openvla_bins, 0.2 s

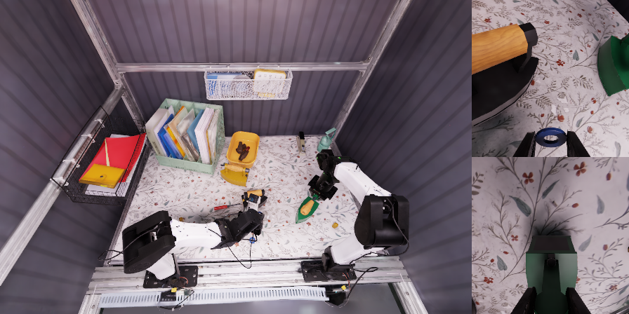R 360 175 862, 1 63 78, 72 54 -44, 24. L 97 249 817, 53 -9 84, 84 19 -51, 26. Camera 883, 0 -63 -78

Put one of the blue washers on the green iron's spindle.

128 128 128 128 128 128 43 170 143 125 169 137 142 62
